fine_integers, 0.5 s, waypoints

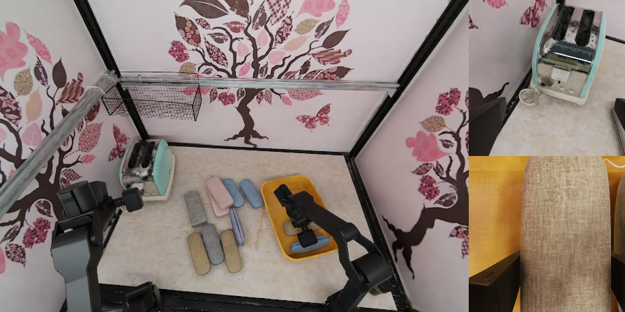R 298 -236 49, 10 -37 -92, -96 -27 0, 57. L 242 411 316, 73 31 -61, 39 -92 0, 86. Camera -43 18 885, 64 4 -77, 6 -100 0
29756,-23584,4864,22889,-17278,4554,5718,24188,41139,31628,-26123,-5366,-12878,8597

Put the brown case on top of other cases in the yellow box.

29801,-23650,2318,22871,-17267,4501,4431,24188,41139,31620,-26136,-5367,-12858,8600
